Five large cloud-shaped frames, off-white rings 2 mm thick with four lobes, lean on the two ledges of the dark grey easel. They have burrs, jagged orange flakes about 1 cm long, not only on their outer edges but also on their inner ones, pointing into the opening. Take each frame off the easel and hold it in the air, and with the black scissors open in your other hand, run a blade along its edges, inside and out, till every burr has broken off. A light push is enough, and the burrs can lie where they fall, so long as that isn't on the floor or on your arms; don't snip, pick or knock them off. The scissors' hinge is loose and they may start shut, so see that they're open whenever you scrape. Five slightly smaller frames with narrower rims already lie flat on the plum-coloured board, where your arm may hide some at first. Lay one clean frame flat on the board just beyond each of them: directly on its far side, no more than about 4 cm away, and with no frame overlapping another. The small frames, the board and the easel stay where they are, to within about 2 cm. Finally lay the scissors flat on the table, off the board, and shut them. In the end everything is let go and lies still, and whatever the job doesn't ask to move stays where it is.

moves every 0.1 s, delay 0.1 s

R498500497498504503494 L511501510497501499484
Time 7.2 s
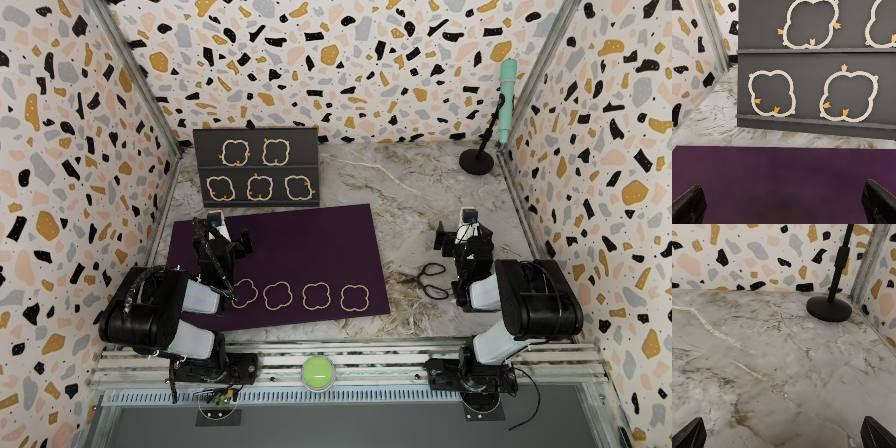C555 R580705391509523597600493493093 L419705388480523595598504520092

R497501495495507507494 L522502520495502498484
R496500493494510509500 L529501528494502496492
R497498493494512511493 L530502530493501496484
R499500493492514512493 L528505529491500496484
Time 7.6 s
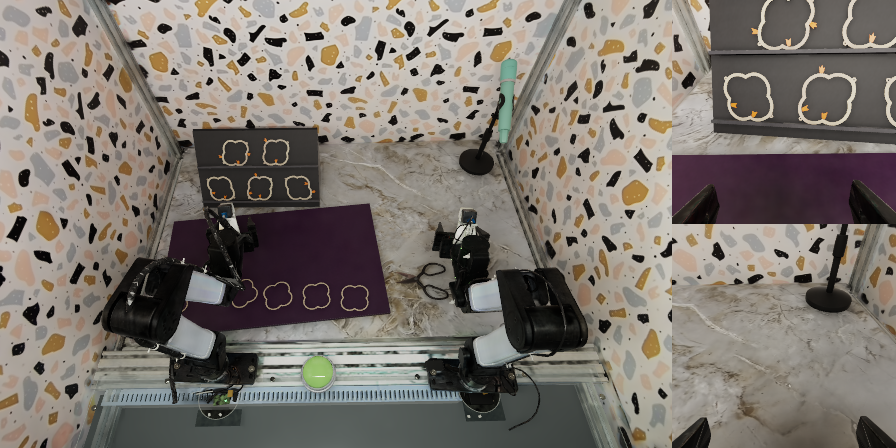C555 R578706389512528595599497489086 L427704394485527595599503515073

R500502492491515512500 L527508527490500496491
R500503491491515512493 L527508527490499496484
R500505490491515512493 L527509526489499496484
R501505489491515512500 L527509526489500496492
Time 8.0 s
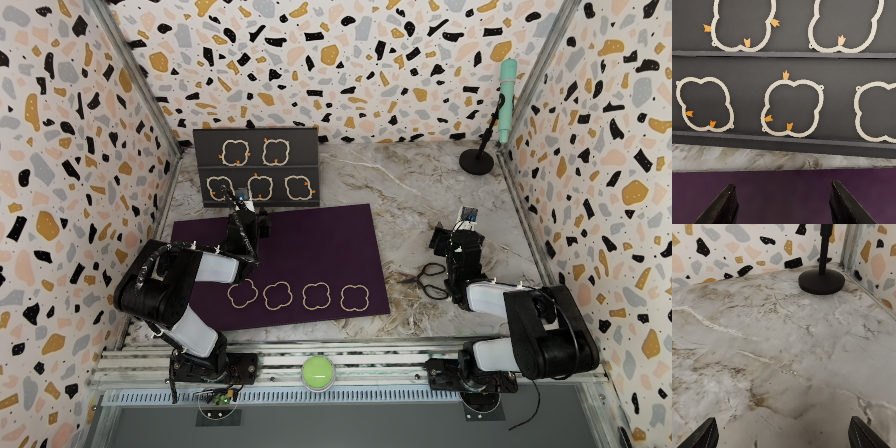C555 R576705387518536591597507478076 L438705404489535593599500511050

R501504489491516512493 L527509526490500496484
R500502489491516512493 L528509526489500497484
R500501490492516512500 L529510525489501497491
R500501488491516512493 L526512528489501497491
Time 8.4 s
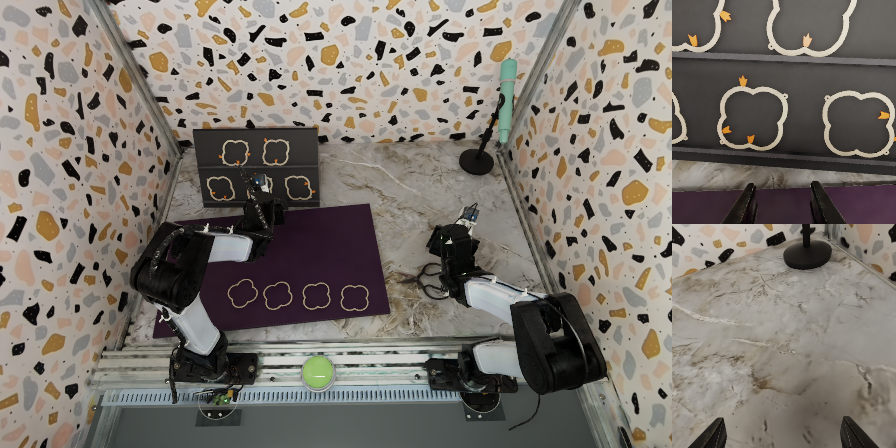C555 R574707385524547585593516466068 L447706414493544590600497509030

R499501486491517513493 L523516530489501496491
R499500487492515511500 L517518524490501497495
R499500487492516511493 L512523525490502496500
R500501485491517511493 L506525527490503496500
